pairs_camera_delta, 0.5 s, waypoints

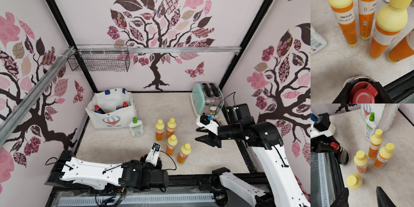R 199 144 576, -73 24 64, 31 -72 62, 44. L 0 283 646, 30 -7 95, 91 31 -26, 33. Camera 856, 0 -64 -76

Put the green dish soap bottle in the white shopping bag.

R: position x=+0 y=+0 z=+0 grip=+1 | L: position x=-20 y=-82 z=-44 rotation rx=+0.2 ry=-2.1 rz=-2.0 grip=-33
